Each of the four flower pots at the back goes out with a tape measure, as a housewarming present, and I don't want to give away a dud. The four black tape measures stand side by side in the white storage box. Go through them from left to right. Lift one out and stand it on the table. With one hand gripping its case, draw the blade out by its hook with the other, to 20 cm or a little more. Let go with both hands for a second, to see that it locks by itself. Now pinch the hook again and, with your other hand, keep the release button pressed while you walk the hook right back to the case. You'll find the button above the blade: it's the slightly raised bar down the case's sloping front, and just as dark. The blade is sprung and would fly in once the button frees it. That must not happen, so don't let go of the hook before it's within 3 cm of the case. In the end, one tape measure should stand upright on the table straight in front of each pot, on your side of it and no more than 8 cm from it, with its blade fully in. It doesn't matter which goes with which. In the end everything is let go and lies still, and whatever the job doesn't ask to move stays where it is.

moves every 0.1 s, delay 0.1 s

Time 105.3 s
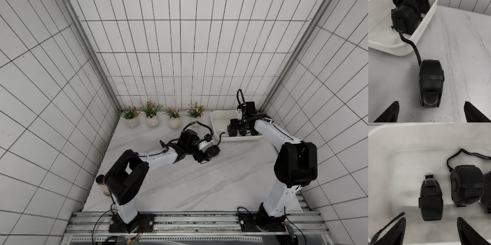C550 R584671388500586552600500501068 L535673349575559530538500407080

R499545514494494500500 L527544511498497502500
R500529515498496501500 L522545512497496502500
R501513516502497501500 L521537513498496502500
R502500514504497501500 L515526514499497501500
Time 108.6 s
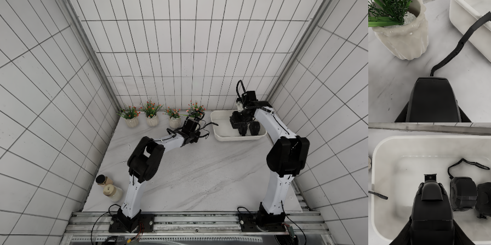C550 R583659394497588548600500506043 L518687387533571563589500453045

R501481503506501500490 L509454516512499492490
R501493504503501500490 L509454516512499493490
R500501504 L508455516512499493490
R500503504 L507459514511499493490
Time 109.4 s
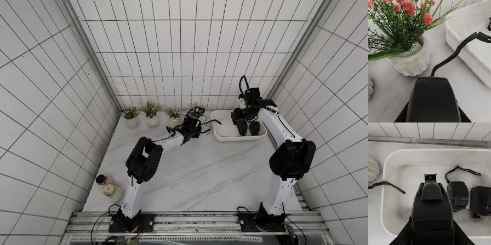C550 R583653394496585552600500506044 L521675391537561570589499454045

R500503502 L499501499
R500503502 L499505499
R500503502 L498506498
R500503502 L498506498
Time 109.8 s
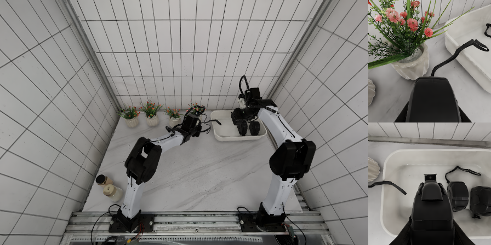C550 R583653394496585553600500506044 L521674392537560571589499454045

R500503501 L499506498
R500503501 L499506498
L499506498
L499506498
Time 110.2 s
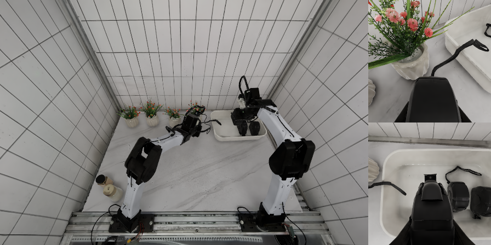C550 R583654395496585552600501506044 L521674392537560571589499454045

L499506498
L499506498
L499506498
R498497491 L500517499
R495494483 L501528499
R490494469500489500490 L501535500
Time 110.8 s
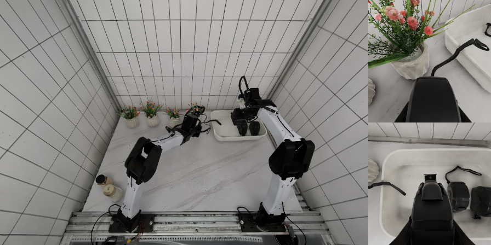C550 R583655395497585552600501505044 L521676391537560570589499454045

R486491455500479499490 L502540501
R482484448502468499490 L502540503
R478478449504461500490 L502540502
R476480449504457500490 L502535502
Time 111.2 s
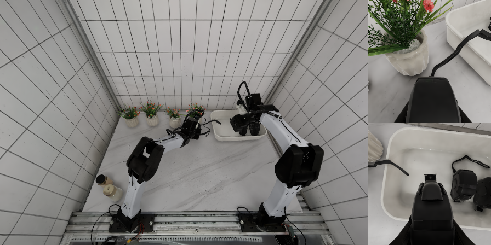C550 R580655382488587548597499526044 L521682391537561570589499454045

R475487448502456500490 L502529502
R476496445500455500490 L502523502
R475501442497455500490 L501519501
R471506445496455500490 L501519501
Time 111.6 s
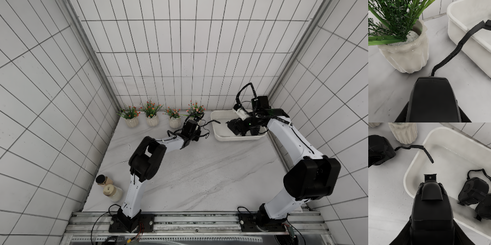C550 R575651371473586544580495560044 L521685391538560571589499454045

R468508447496454501490 L501519500
R464513453496454502490 L500520500
R462517456495453502490 L500520500
R457523462494452503490 L500519499498500502540
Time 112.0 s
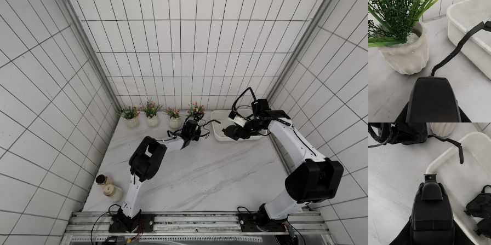C550 R569653363463587532551490586044 L521686392538559571589499454045

R455531467492452503490 L499514499498500502540
R455535473491453503490 L494499488498500502527
R456532475491454503490 L486496474494500504500
R457527475492455504490 L481487464493500505500
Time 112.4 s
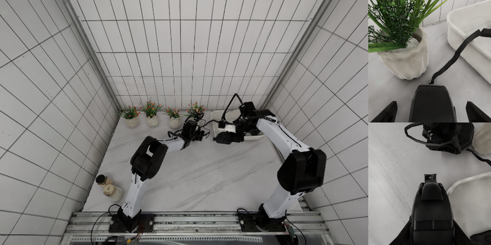C550 R558664362458590512509492599044 L521686392538557573589498454086

R459525473491456504490 L480472462495500503500
R466526470490463504490 L480468458496500503500
R473528468488469504490 L477476452495500503500
R484530467487480505490 L471493440492500505500
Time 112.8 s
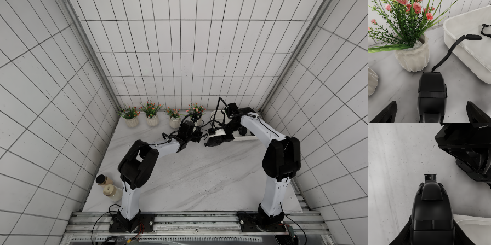C550 R547673363459591498472489595044 L516672382539553575589498454086

R491531468487487505490 L467503432491501506500
R495521469487493505490 L473513434492506505493
R495514469487495505490 L480517441494511503493
R496508469486496505490 L494526450497522501483
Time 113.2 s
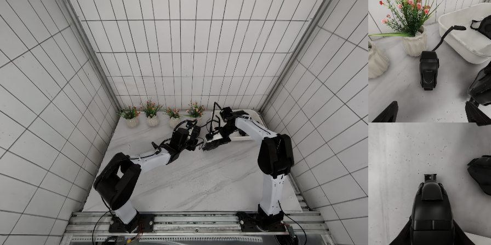C550 R545679363459591495464489593044 L508670364541555573588498452079

R496506469486497505490 L505533454499533499487
R497506467485497505490 L514534457502540498481
R497506466484497504490 L516530461504542496487
R497504468485498504490 L521530464504541495482
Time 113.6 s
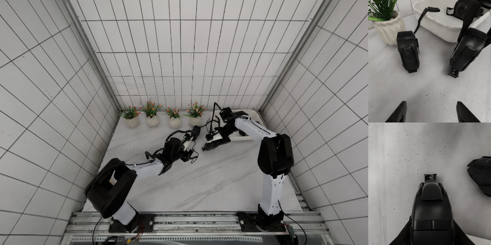C550 R545681362458591494463489592044 L509678353563552558569498428054

R497501473487499503490 L523535464503540496488
R498500479490499503490 L524538472501531498494
R499499485492500501490 L524538481500522499500
R500505490495500501490 L516527487499513500500
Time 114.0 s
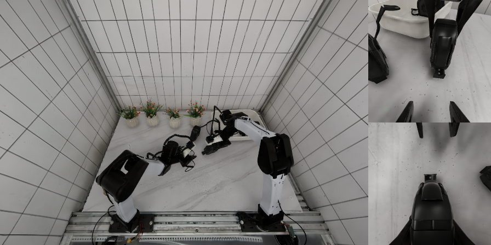C550 R544681356456588485462497592044 L516690347579547539545499411043

R501512494497500500490 L510514491498508500500
R501517497 L507502492499506499500
R501518502 L505503492498505500500
R500512505 L503507490496505501500
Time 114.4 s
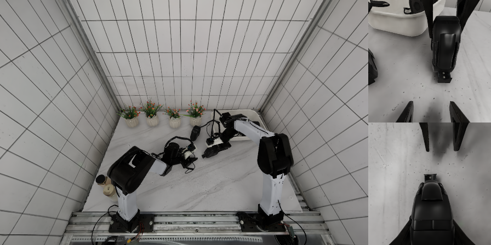C550 R545685354456588481462501592044 L518690348581544539543501410043

R499506506 L502509490495505502500
R500506506 L501510490495504503500
R500506506 L500511492495503503500
R500506506 L499510494495501503500
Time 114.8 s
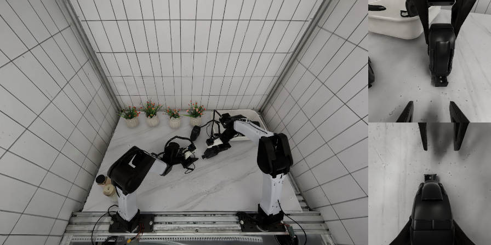C550 R545685354456588481462501592044 L519690346582545535539500408043

R500506506 L498508496496500502500
R500506506 L499505498
R500506505 L499503500
R500506505
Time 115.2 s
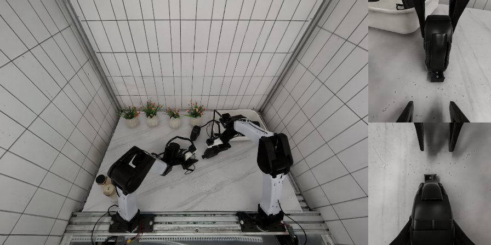C550 R545685354455587481462501592044 L518692345582547533539498408043

R500505504
R500505504
R500505504 L500498501
R500505504
R500505504
R500505504
R500505504
R500505504
R500505504
R500505504 L512503502
R500505504 L525508502
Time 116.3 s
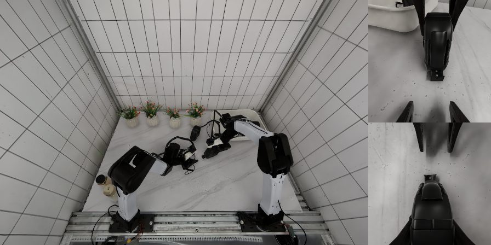C550 R545685354455587481462500593044 L519692345581548533539497408043

R500505504 L531510504
R500505504 L528510505
R500505504 L518505508502497499500
R500505504 L512502510502497499500
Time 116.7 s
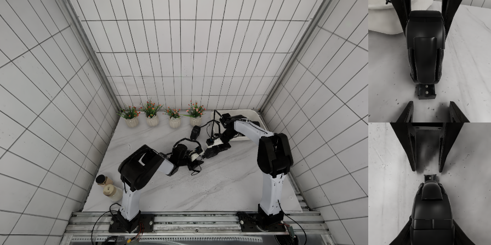C550 R545685354455587481462500593044 L529696345582548531537497407043

R500505504 L505502507
R500505504 L502502505
R500505504 L500502503
R500505504 L500502503
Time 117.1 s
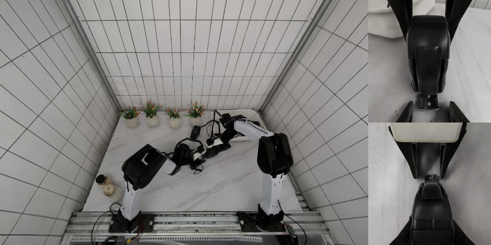C550 R545685354455587481462500593044 L530696346582547532538497407043

R500505504 L500502503501499501468
R500505504 L500502502501499501468
R500505504 L500502501500499500484
R500505504 L501502498500500500489
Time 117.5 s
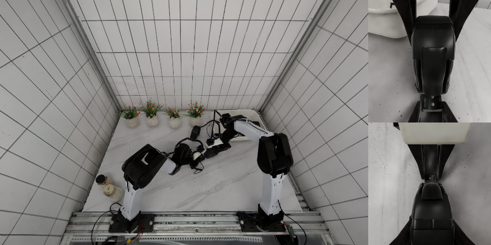C550 R545685354455587481462500592044 L530696348581547534539498408023

R500505504 L500502498500500500489
R500505504 L500502498500500500488
R500505504 L494502496
R500505504 L487502493
R500505504 L471502486
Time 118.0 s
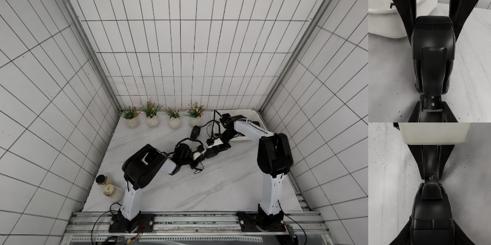C550 R545685354454587481461500592044 L530696347582546535540499408023

R500505504 L455502480
R501505504 L444502472498502501490
R501505504501502498490 L440502471497503502490
R501505504501502497490 L440502471497503502490
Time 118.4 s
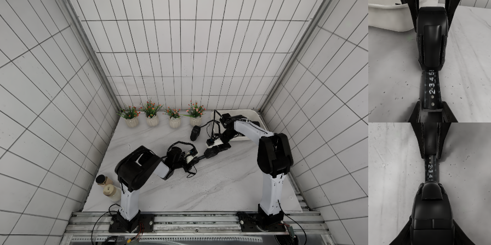C550 R544685354454587481461499592044 L516696342582545536540500408023

R501505504501502497490 L441501471497502502490
R501505504501501497490 L441501470498502501490
R502505504501501497490 L441501470498502501490
R502505504501501497490 L442501471498502501490
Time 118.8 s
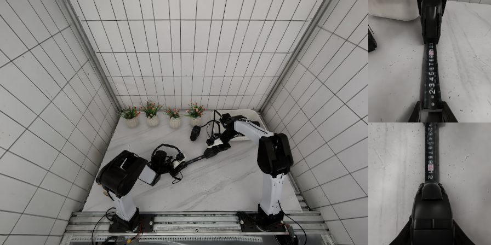C550 R544685354453586481461499592044 L498695334582546535540500408023

R502505504501501497490 L444501472498502501490
R503505504501501496490 L454501475497502500490
R503505503501501496490 L463501477497502500490
R504505503501501496490 L477501483497502500490
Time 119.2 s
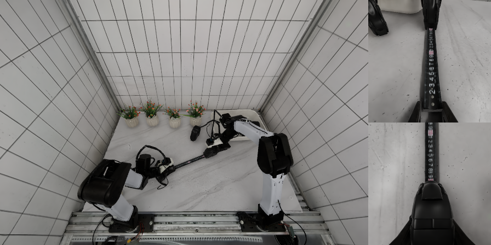C550 R544685354453586482462499592044 L483695329582546535539500408023

R504505503501500496490 L487501486
R504505503501500496490 L494501489
R504505503501500496490 L496501490
R504505503501500496490 L496501490
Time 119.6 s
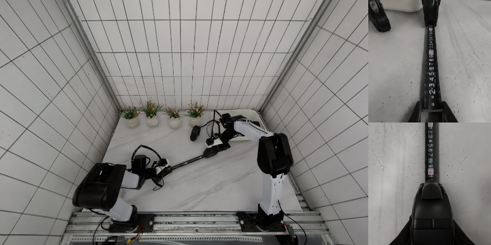C550 R544685354453586482462499592044 L481695328582546534539500408023

R503505503501500497490 L497501490
R503504502501500497490 L499502491
R503505502501500497490 L501502492
R503505503501500497490 L502502493
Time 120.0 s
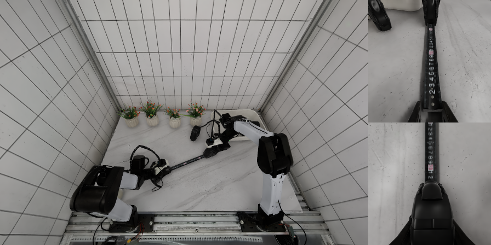C550 R544685354453586482462499592044 L480695327581546535539500408023

R503505503501501497490 L502502494
R503504503501501497490 L502502494
R503505503501501497490 L502502494
R503505503501501497490 L502502495
R503504503501501497490 L502502495
R503504503501501497490 L502502495
R503504503501501497490 L501501496
R503505503501501497490 L501501497
R503505503501501497490 L501501497
R503504503501501497490 L501501497
R503504503501501497490 L501501498
R503504503501501497490 L501501498
R503504503501501497490 L501501498
R503504503501501497490 L501501498
R503505503501501497490 L501501498
R503504503501501497490 L501501498
R503504503501501497490 L501501498
R503504503501501497490 L501500498
R503505503500501497490
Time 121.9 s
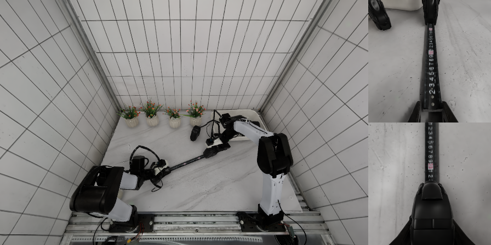C550 R543685354453586482461499592044 L479695327581547535539500408023

R504504503
R503504503
R503504503501501497527 L501500499499500499536
R504504503501501497527 L501500499499500499536
R504503500499501498519 L498499506503498501523
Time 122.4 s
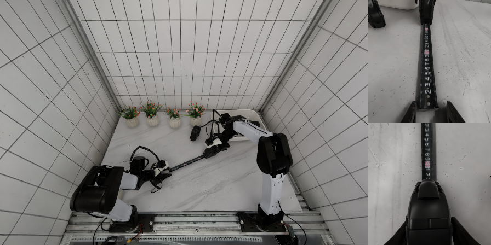C550 R543687357455588486461495592069 L481695322586544527534491406057

R505497492496501499500 L494501516506494506500
R504494490496500500500 L494501517507494506500
R503494490496500500500 L494501517507494506500
R507483493496500500518 L493501516507494506500
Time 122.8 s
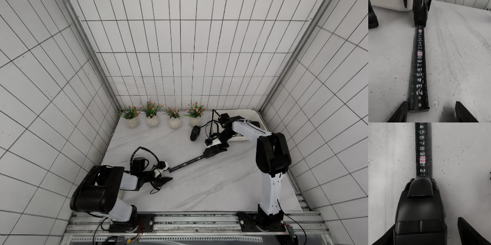C550 R544688357456589485462497592070 L481695322585544528535491407057

R511470497498500501518 L494501514506495505500
R510467501498505500515 L495500511504497504500
R507468504499510499506 L497500507503498503500
R501473500497523496500 L498500505
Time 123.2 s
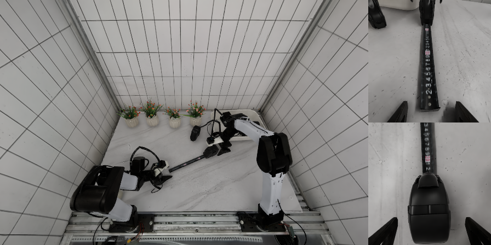C550 R547683356457588482466502594093 L480695325583546532538496408057

R498472499495534493500 L498499504
R496473500494544491500 L499499502
R493477502494549490500
R492483503493550490500
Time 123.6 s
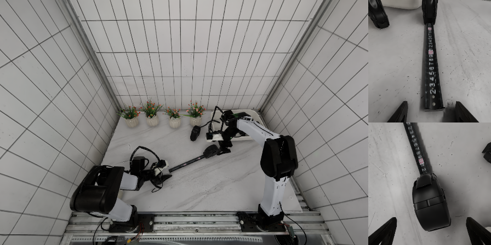C550 R546678354461591489501513599093 L479695326582547534540498408057

R494485505493549490500
R495485507494549490500
R495484506495549490500
R496483507496547490500
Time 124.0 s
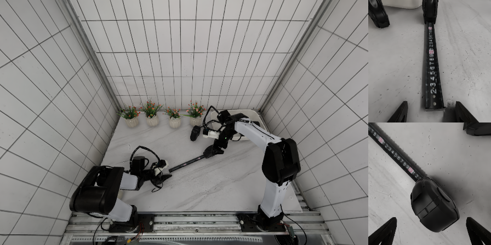C550 R545677352470595494547520586093 L479695326581547534540498408057

R496481507497546491500
R498482509497547490500
R500485509497549490500
R500488509499536493500
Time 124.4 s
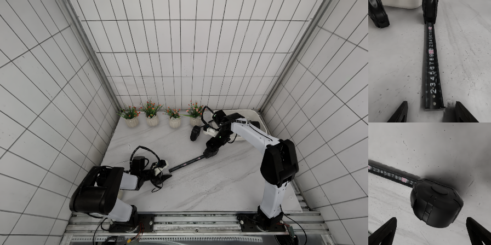C550 R544674352480598498581518556093 L479695326581547534540498408057

R501493507500523496500
R501496507501512498500
R499496508502506499500
R498496509503503500500
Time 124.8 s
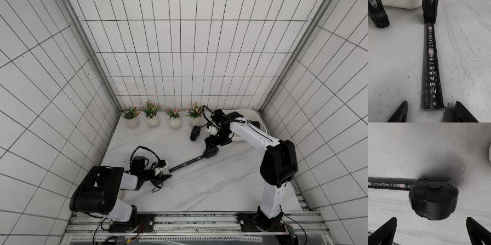C550 R545674352484599499591515539093 L479695326581547534540498408057

R497496510504501500500
R498497508503500500500
R498498506
R498499504
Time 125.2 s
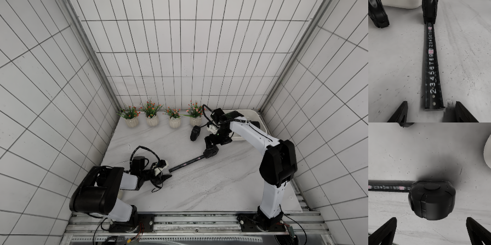C550 R544673353484599501592514537093 L479695326581547534539498408057

hold
hold
hold
R498504500 L500499501500500499460
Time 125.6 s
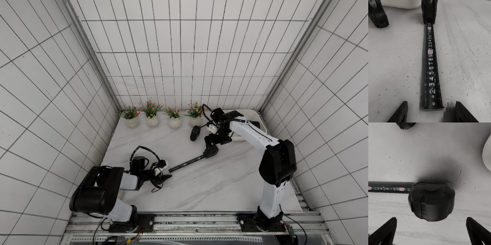C550 R544673354485599501592514538093 L480695326582547533539497408057

R498508500501498500500 L500499501500500499460
R497512499 L500500501500500500473
R498517498500497500500 L501500500500500500488
R499521497 L501500501500500500488
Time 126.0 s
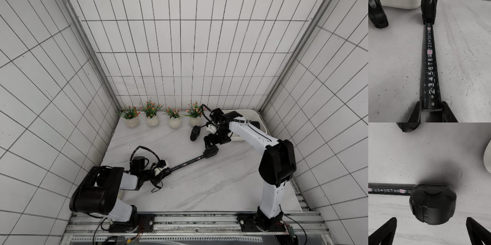C550 R543674354484599502591514539093 L480695325582547533539497408023

R499522499 L500500501500500500488
R499519499
R498516499
R499511498
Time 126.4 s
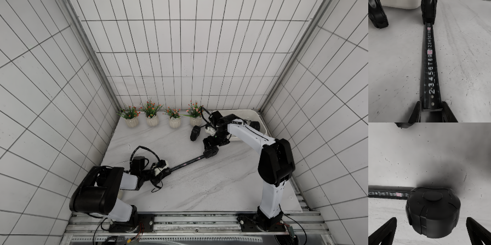C550 R543679354484599502591514539093 L480695325582547533539497408023

R500508498
R501507497
R502507496
R502507496
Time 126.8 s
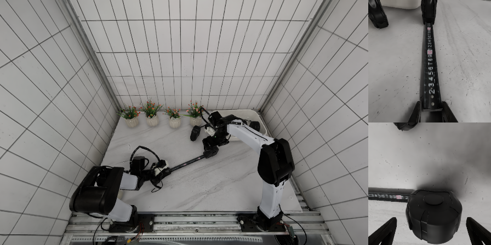C550 R542679355484599503591514539093 L480695325582547533539497408023

R502507495
R502505496
R501503498
hold
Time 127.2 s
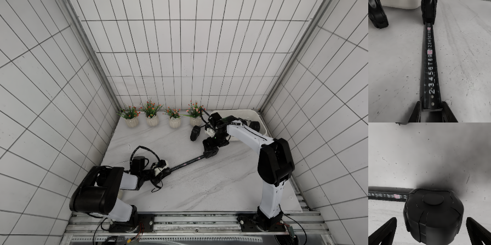C550 R543681354484599501591514540093 L480695326582547533539497408023

hold
hold
R500500499500501500475
R500500499500501500475
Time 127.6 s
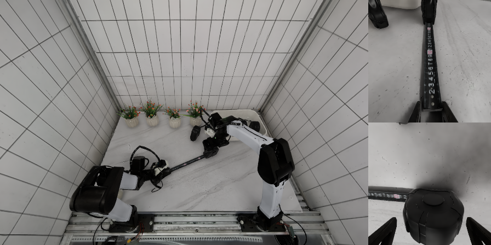C550 R543681354484599501590514541081 L480695326582547533539497408023

R500499500500501500487
R498499499499500501494
R498499499499500501494
R498499499499500501494
R498499499499500501504 L506500503
R498499499 L513500505
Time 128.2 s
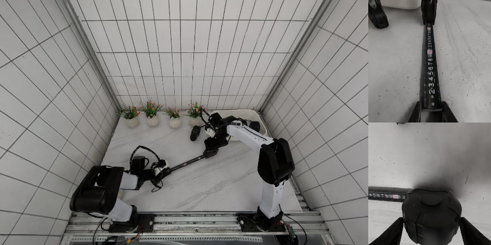C550 R543681354485599502591513540075 L480695326582547533539497408023

R498499499 L528500513
R498499499 L539500517
R498499500 L546500521
R498499500 L548500521
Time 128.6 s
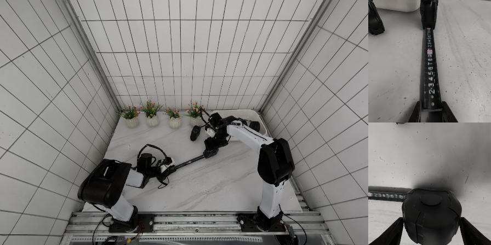C550 R543681354485599502591513540075 L491695331582547532538498407023

R498499501 L548500521
R498499501 L548500521
R498499501 L547500521
R498499500 L547501521
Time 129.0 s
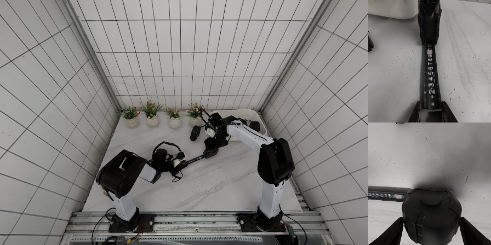C550 R543681354485599501591513539075 L508695339582547532537498407023

L546501521
L544501521
L537501518
L531501515
